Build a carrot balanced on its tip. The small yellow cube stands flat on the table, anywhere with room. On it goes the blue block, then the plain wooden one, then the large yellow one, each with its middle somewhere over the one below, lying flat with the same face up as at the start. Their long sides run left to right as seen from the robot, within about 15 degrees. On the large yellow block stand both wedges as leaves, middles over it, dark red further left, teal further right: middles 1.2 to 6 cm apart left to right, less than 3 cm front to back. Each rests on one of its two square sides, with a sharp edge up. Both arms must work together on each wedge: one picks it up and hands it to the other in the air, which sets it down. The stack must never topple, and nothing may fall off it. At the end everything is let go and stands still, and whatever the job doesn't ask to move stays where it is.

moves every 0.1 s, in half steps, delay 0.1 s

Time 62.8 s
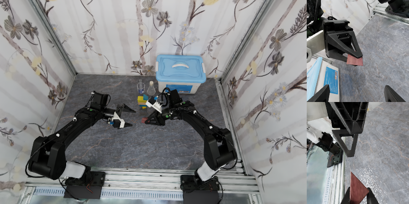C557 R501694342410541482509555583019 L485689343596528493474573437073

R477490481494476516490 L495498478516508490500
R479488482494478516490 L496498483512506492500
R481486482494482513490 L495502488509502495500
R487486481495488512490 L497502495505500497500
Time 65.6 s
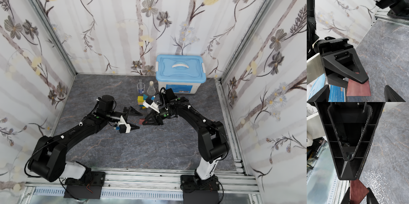C557 R498693340410533471494557582019 L495689340597523491476579444073

L512518510499496504500
L511520509499496504500
L511518509499496504500
L509520508499496504500
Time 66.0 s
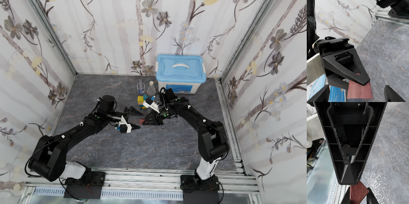C557 R498693340410533471494557582019 L496689340597523492477580444073

L508516506
L503510505
L502504504
hold
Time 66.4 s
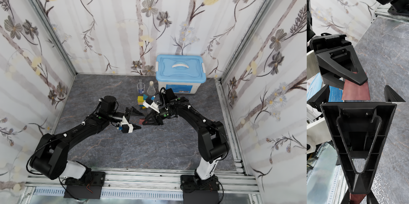C557 R498693340410533471494557582019 L497692341597524493476579443073

hold
hold
hold
L501498498500500500460
L501498498500500500460
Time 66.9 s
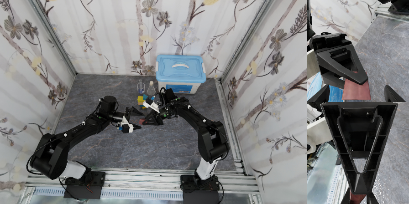C557 R498693340410533471495557582019 L497692341597525494476579443055

L501498498500500500463
L500498500500500500484
L498500499497500500490
L498500499497500500490
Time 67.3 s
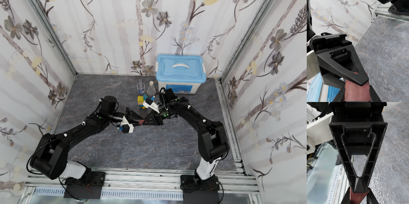C557 R498693340410533471495557582019 L497692341597524494476579443029

L498500499500500500490
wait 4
R500500500500500500532
R500500500500500500532
R500500500500500500522
hold
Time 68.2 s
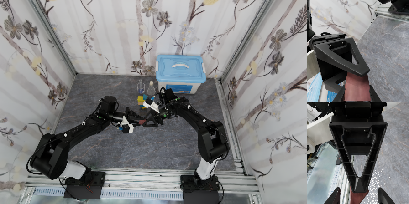C557 R498693340410533471495557582050 L497692341597525494476579443029

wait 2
R516494506 L486494501
R531488510 L475492502
R552486515504506495500 L462494520489494507490
R570490517505512491500 L453494541480488515490
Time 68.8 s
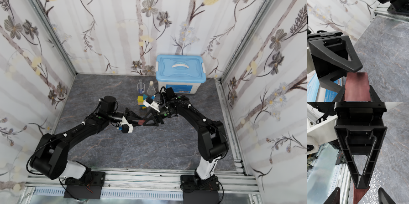C557 R500691342410534472495556583050 L494693342596526494476576440029

R575506513504516485500 L459498565472486518490
R572514511509516484500 L470508576469484521490
R551510501509510486500 L479524556472488518490
R549520497510510485500 L481536554468486520490
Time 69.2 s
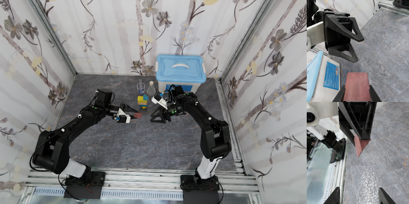C557 R510693347410539481506554584050 L489692353594534499475566429029

R551534498510510482500 L477532564468484523490
R545532496507510485500 L481520563476486519490
R546534504510512485500 L479524569475484521490
R549536510514514483500 L478530567471482522490
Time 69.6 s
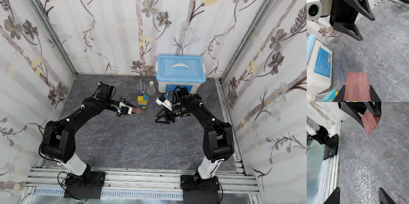C557 R516698348412545486514553584050 L487696361591542500475553419029

R540528505514510486500 L481526560476486519490
R545532509514512486500 L476530566472482521490
R547536513516512484500 L475532568465482523490
R540532508513512487500 L478524560472484518490
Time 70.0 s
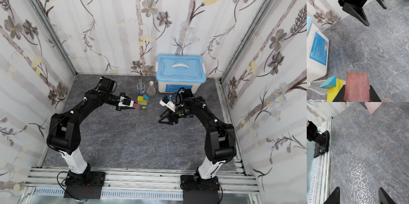C557 R522703350414551494523548585050 L485699372586551501477540411029

R545534512513512485500 L476530563469482521490
R545534512516512484500 L472534558465480523490
R539528509514512486500 L478528554470484520490
R536524507513512487500 L476530550470484520490
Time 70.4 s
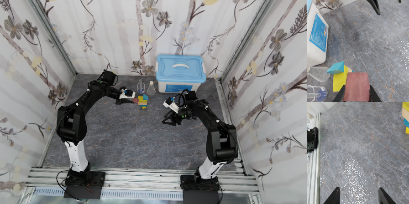C557 R527708352417556500530544585050 L483701381582557501481529406029

R527516505513510487500 L476530538470486517490
R526514503510510488500 L479526540473486517490
R524512502509510489500 L480526533476488513490
R520510501508508491500 L481524526478488513490
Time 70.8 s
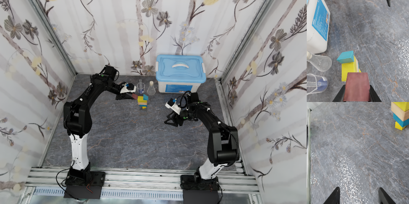C557 R531712353421560507536538585050 L481703390577564500486517402029

R515506497505506494500 L482522519478490513490
R511502496504504495500 L483520517478490513490
R509500495 L485520518478488513490
R509500492 L484524516477488512490
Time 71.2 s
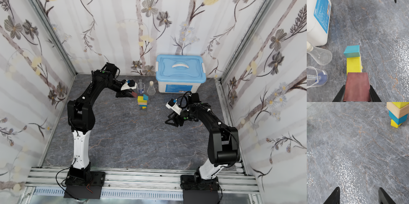C557 R532713354422562508538537585050 L481704393574568499490510401029

R509500492 L483524514477488512490
R508498494 L485522511481490510490
R505498497 L486520504484494507490
L487518500488496505490
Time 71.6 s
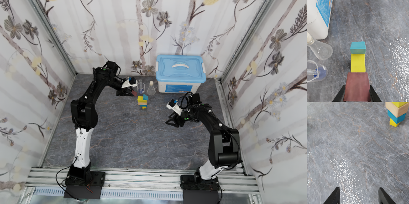C557 R533712353422562510539535585050 L480705395571571497494503400029

L489516501492498504490
L490516502495498503490
L491516505495498503490
L492514504
